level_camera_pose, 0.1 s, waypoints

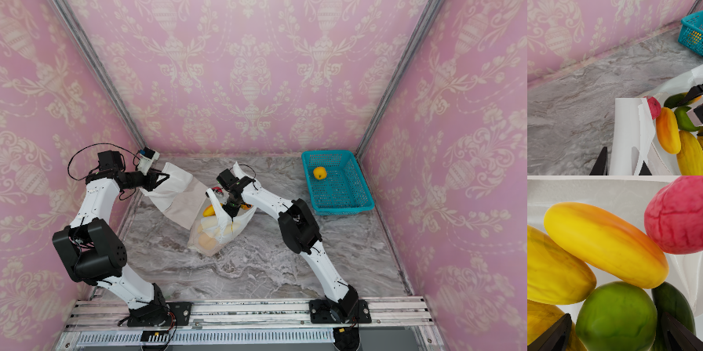R -151 826 485, -35 92 17, 29 -6 95, 82. L -386 660 541, 55 55 62, 79 -12 -60, 18. Camera 880, 0 77 63, 100 0 0
R462707371465592517529494595082 L404665385555555562579488440018

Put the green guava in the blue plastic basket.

R462713371468593516530494595077 L404665385555556562579488440014
